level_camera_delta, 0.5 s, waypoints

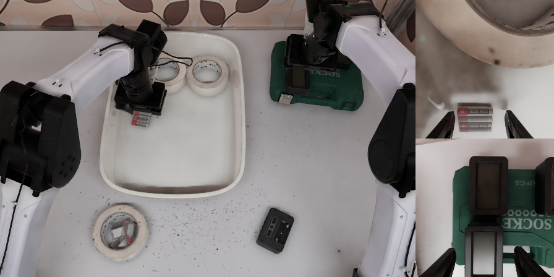R 249 618 537, 5 91 42, 99 0 -12, 66. L -129 705 446, -1 100 5, 99 1 -15, 60. Camera 729, 3 88 47, 100 -4 0

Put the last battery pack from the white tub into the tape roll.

R498477496503500500499 L498507500498500500499
